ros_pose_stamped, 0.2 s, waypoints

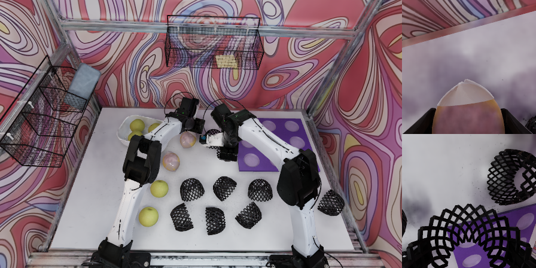R 405 -71 127, 26 -3 -96, 96 -9 26, 89. L 593 74 57, 60 -24 -76, -34 -94 3, 75. Camera -121 54 886, 62 -2 -78, 1 -100 3
right_pose: {position: {x: 0.4051, y: -0.0710, z: 0.1268}, orientation: {x: 0.733, y: 0.667, z: 0.089, w: 0.099}}
right_gripper: {position: 0.0886}
left_pose: {position: {x: 0.5929, y: 0.0745, z: 0.0572}, orientation: {x: 0.926, y: -0.156, z: 0.336, w: 0.073}}
left_gripper: {position: 0.0753}

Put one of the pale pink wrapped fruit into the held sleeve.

right_pose: {position: {x: 0.3927, y: -0.0750, z: 0.1470}, orientation: {x: 0.723, y: 0.680, z: 0.118, w: 0.046}}
right_gripper: {position: 0.0780}
left_pose: {position: {x: 0.5842, y: 0.0562, z: 0.1117}, orientation: {x: 0.890, y: -0.226, z: 0.374, w: 0.128}}
left_gripper: {position: 0.0718}
